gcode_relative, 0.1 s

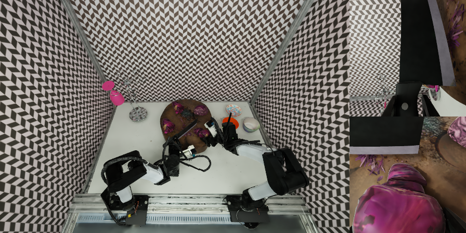R 361 -131 99, 57 57 -59, 70 -71 -1, 83. L 291 61 168, 100 -4 -4, -4 5 -100, 31. Camera -112 46 882, 62 2 -78, 1 -100 -2

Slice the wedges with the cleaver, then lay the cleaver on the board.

T1 G91 G1 X0.0 Y0.0 Z0.0 A0.2 B-0.1 C0.0 S72.1
T2 G91 G1 X0.0 Y0.0 Z-2.3 A0.0 B0.0 C0.0 S0.0
